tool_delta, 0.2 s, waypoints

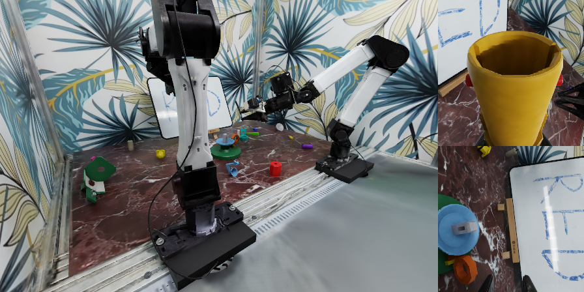R 101 177 799, -87 39 31, -20 -85 49, 24. L -103 76 762, 47 48 74, 86 -44 -25, 34. Camera 349, 0 36 93, 100 0 0

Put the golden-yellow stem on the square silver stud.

R500500500500501500499 L511539560486516543466
